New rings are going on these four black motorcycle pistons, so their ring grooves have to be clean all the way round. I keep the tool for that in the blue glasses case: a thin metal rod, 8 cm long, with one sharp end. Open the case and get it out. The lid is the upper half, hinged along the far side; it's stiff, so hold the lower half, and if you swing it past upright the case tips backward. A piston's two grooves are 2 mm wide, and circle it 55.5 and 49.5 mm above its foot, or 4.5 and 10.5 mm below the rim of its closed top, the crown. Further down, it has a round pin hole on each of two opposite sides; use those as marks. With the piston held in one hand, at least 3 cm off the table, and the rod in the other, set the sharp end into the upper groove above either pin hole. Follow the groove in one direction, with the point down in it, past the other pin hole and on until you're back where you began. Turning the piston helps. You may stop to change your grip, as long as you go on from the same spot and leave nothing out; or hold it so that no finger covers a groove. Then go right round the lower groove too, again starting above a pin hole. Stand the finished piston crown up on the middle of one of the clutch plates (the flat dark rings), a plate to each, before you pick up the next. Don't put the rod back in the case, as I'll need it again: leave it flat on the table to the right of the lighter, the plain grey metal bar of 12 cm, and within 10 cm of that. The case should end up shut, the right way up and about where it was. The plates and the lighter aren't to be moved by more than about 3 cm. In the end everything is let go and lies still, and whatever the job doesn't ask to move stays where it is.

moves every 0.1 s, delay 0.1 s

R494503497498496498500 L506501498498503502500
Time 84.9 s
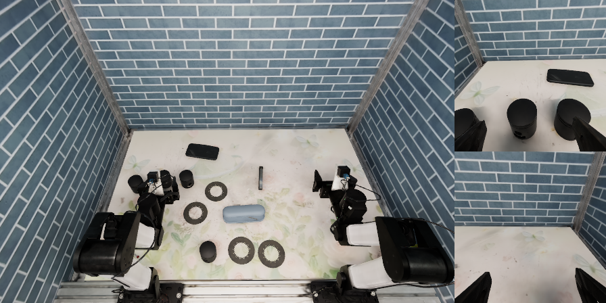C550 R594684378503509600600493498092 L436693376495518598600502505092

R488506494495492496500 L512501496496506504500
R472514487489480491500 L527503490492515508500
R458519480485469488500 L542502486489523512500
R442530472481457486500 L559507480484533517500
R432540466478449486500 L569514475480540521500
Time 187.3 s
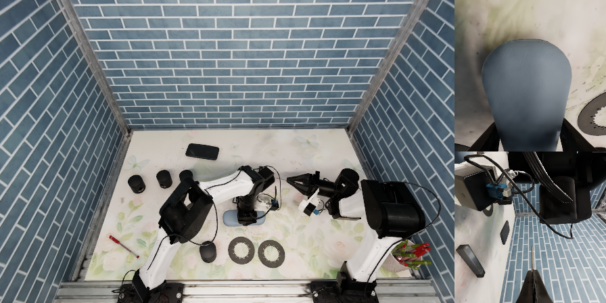C550 R553683368404501529500400501002 L515717348498600496505496400061

L502502507
L502502505
L502502505
L502502504
L502502504
L502502504
L501502504
L501502504
L501502503
L502502503
L502502503
L501502503
L501502503
L501502503
L501500502
L500498500
L500498500502500500523
L500498500502501500523
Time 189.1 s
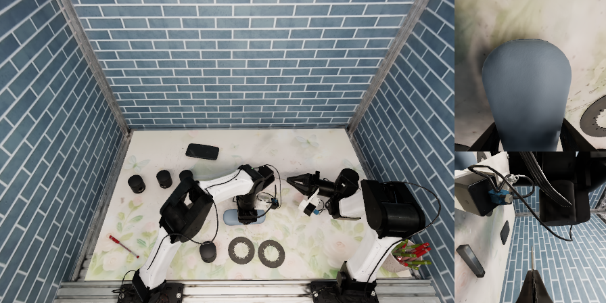C550 R553683368404501529500400501002 L516717350499600498506499400069

L498497496500501501514
L494495489497501502500
L493494487496501502500
L493494486496501503500
L493491487496501502500
L493488488497501502500
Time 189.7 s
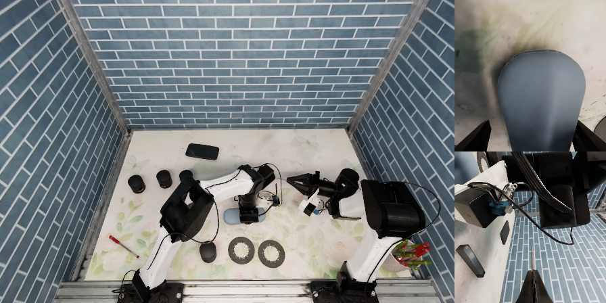C550 R553683368404501529500400501002 L517718352500600502506502400083

L493479487497498502500
L493470487498495501500
L488460481499486500500
L485450477501477498500
L477447469502465497494
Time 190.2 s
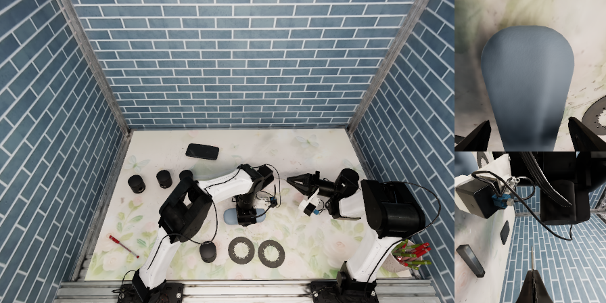C550 R553683368404501529500400501002 L513713348497600499516499401083

L468452462500456498494
L465463457499450499493
L466471457498446500500
L469480459498444500500
L471486462499443499500
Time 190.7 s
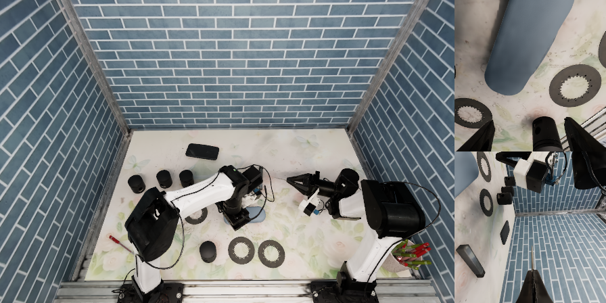C550 R553683368404501529500400501002 L501701337498600500561501421075

L472491463499442499500
L474494465500442499500
L477496468501448498500
L477499469501454498500
L479501472501465497500
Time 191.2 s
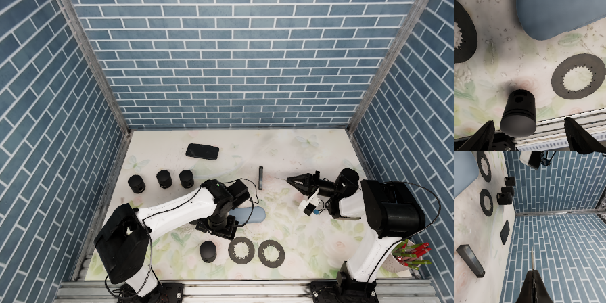C550 R553683368404501529500400501002 L488700323497600498598503480075

L482502475501474497500
L489501482501484497500
L493500486500491498500
L498498491500495498500
L499497493500497498500
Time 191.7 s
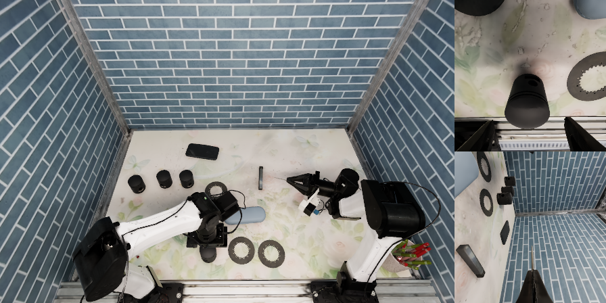C550 R553683368404501529500400501002 L483703317497600499600503501075

L500496494
L500495495
L499495494
L499495494
L499496495
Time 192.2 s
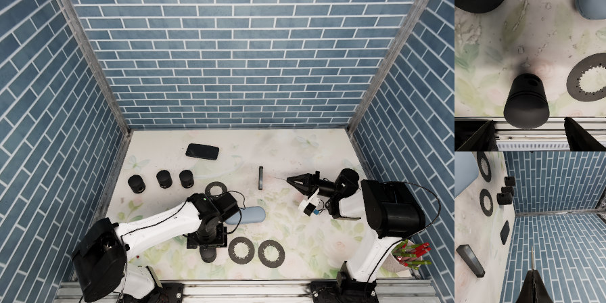C550 R553683368404501529500400501002 L483702316499600500600501502075

L498498496
L497500497
L497500497
L498500498
hold
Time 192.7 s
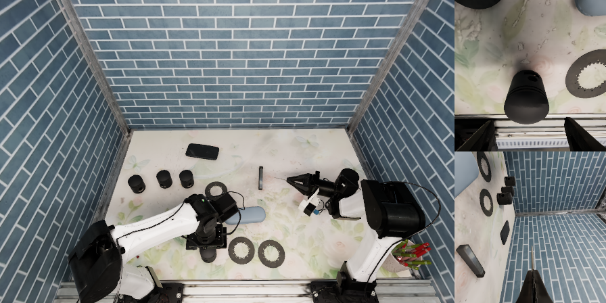C550 R553683368404501529500400501002 L483702315499600499600501503075

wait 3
L500501501
L500503501
L499507501
L499509501
L501508502
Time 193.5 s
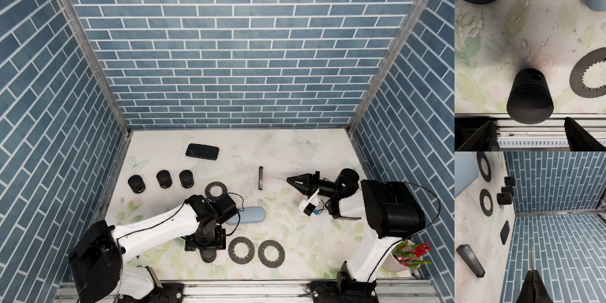C550 R553683368404501529500400501002 L482703315498600498600502503075

L503507504
L504507505
L503507505
L503507504
L503506505
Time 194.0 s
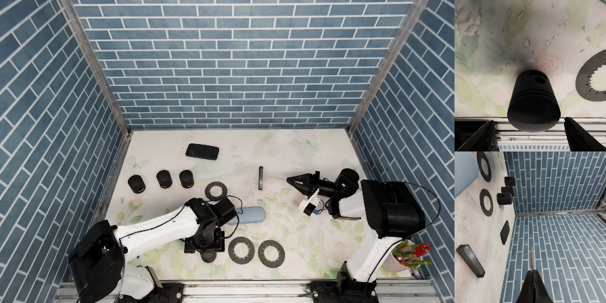C550 R553683368404501529500400501002 L481706314498600498600502503075

L503504505
L503503505
L503502504
L502502504
L502501504
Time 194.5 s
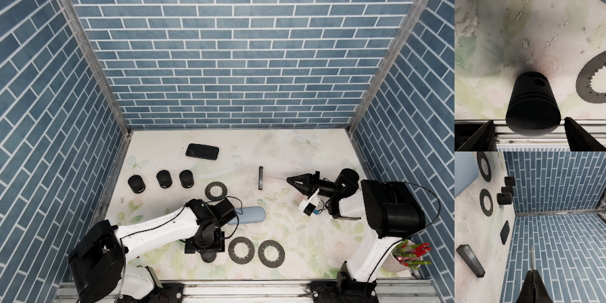C550 R553683368404501529500400501002 L481707314499600498600501503075

L502501504
L502501504
L501501503
L501501502
hold
